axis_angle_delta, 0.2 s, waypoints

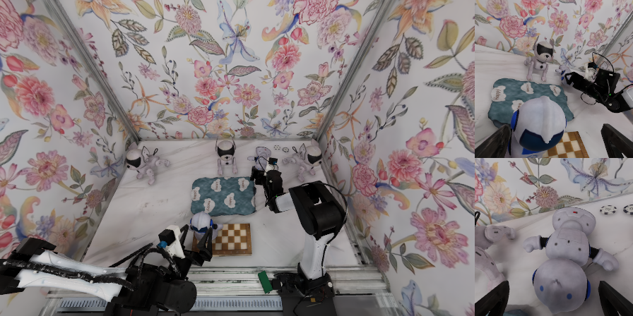R 474 -184 71, 94 14 -32, 5 -96 -27, 95. L 130 73 211, 95 -29 -12, -22 -89 39, 96. Camera -52 -59 796, 64 0 -77, 0 -100 0

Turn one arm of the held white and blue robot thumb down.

right position: 1.7 0.2 -2.8; rotation: -0.14 0.99 -0.04 3.1; gripper: 9.7
left position: -1.2 1.5 -0.6; rotation: 0.94 0.28 0.21 2.2; gripper: 9.6
